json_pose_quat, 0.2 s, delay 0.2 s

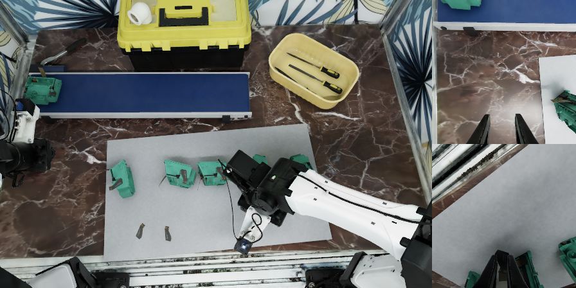R 166 -99 72, 3 3 -100, 49 87 4, 13. L 288 393 143, 42 -1 -91, 0 -100 1, 31. Camera -4 6 871, 39 -1 -92, -2 -100 0
{"right": {"position": [0.166, -0.099, 0.072], "rotation": [0.013, 0.252, 0.967, 0.018], "gripper": 0.013}, "left": {"position": [0.288, 0.393, 0.143], "rotation": [0.007, 0.976, 0.000, 0.216], "gripper": 0.031}}

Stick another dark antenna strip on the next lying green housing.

{"right": {"position": [0.203, -0.108, 0.119], "rotation": [0.007, 0.422, 0.907, 0.006], "gripper": 0.010}}
